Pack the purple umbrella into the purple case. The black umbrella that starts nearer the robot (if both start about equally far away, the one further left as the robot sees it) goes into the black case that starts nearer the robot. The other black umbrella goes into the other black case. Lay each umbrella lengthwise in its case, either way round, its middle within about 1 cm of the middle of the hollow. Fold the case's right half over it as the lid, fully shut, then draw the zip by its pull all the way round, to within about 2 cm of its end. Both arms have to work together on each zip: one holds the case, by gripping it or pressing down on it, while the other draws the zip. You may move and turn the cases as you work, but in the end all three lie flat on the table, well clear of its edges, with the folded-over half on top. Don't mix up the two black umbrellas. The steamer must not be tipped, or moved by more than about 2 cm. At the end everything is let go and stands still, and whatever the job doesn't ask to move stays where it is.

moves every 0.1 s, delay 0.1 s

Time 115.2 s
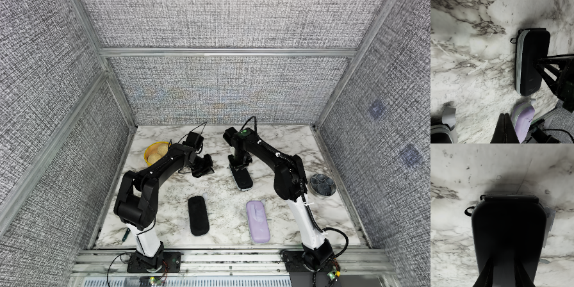C550 R532710383504600502596496527017 L499693370555582514579443520000

R494512493497499502490
R494512492496499502492
R494512492496499502494
R493512492496499502495
R493513492496499502500
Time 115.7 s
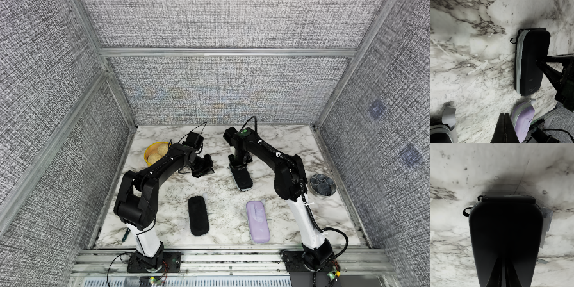C550 R532710383504600502596496527000 L499693370555582514579443520000

R493513492496499502500
R493513492496499502500
R493512492496499502500
R494512492497499502500
R496503489495499501500
R498494486494498500500
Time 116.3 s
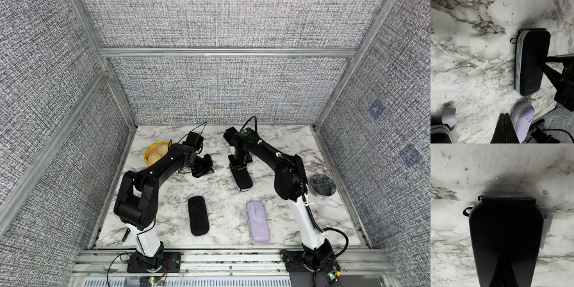C550 R532710382503600502596497527000 L499693370555582514579443520000

R497489489495498500509
R500484493496498499509
R504481497499499499528
R508479500500500499523
R511479500500500498533
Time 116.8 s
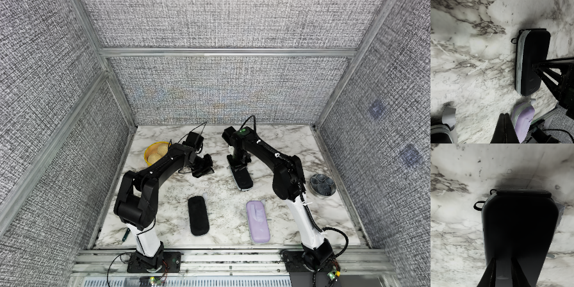C550 R530708380502600497596499529033 L499693370555582514579443520000

R512476503501500499521
R511477504502500499533
R512480504501500498522
R513480506502501499528
R512480507502501499517
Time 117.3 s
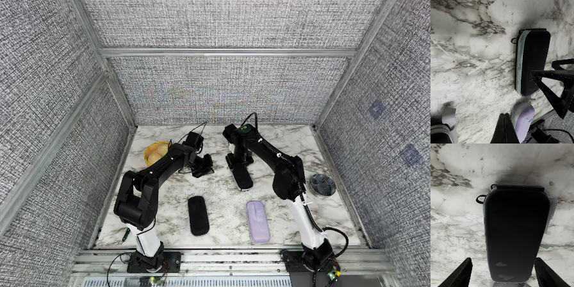C550 R531703381501600498595500530082 L499693370555582514579443520000

R512484505502501499514
R510485505502501499506
R508489503
R508489503
R508490503
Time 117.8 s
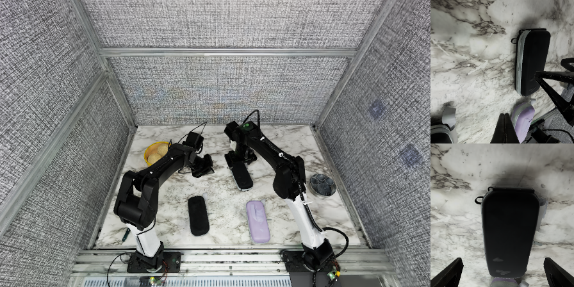C550 R531701382501600498596500530091 L499693370555582514579443520000

R507490503
R507490503
R507490503
R506493502
R504495501
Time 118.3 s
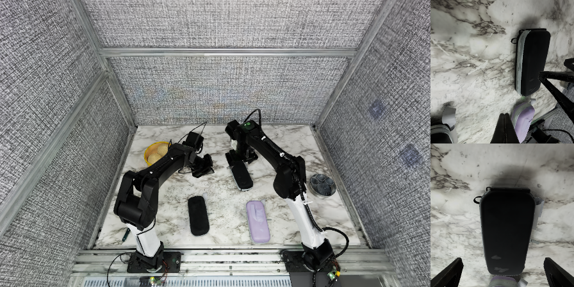C550 R533700382501600498596500529091 L499693370555582514579443520000

R501495501
R501495501
R500496502
R500497501
R499497501
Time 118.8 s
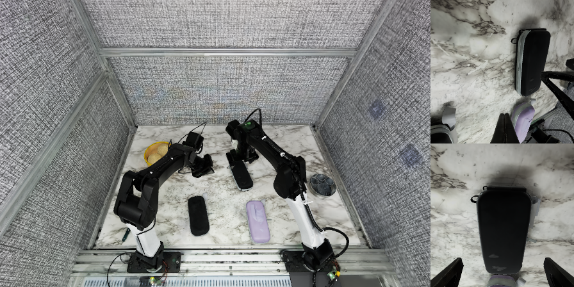C550 R533700382502600498596499529091 L499694370555582514579443520000

R499497500
R499497500
R499498500
R499498500
R500498500
R500498500
R500498500
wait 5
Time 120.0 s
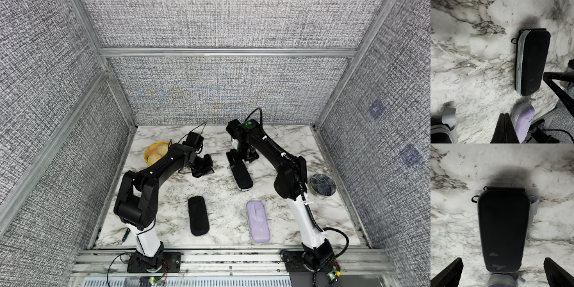C550 R533699382501600499596499529091 L499694370555582514579443520000

hold
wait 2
R500505492503500502500
R499510484507500504500
R503517476505500504500
R500518480506500504500
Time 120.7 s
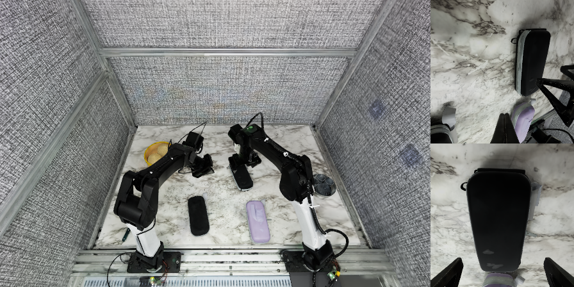C550 R538703373502600498596499529091 L499694370555582514579443520000

R494523493506500504500
R492529500504501503500
R492530506503501502500
R493530506
R496530501500501500500
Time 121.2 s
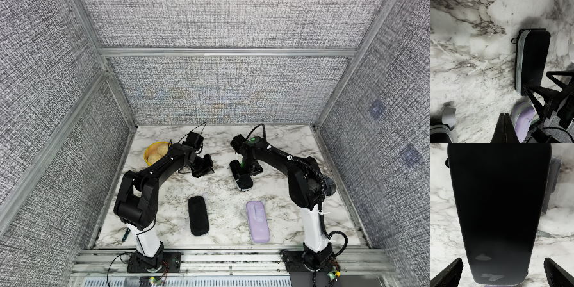C550 R538712371500600502596500529091 L499694370555582514579443520000

R499532496497501498500
R499525497497501498500
R498521498497500498500
R498519497497500498500
R499518496496500498500
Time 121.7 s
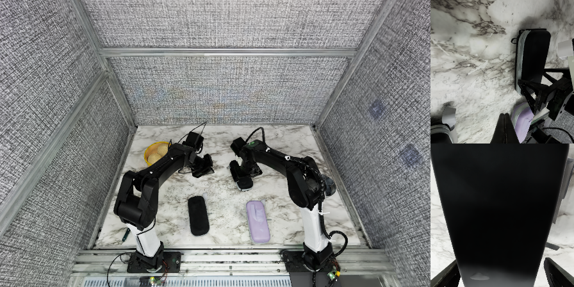C550 R538714371499600503596500529091 L499694370555582514579443520000

R499518496496500497492
R500518496496500497492
R500515496496501498484
R500507499498501499484
R500503500499501500484
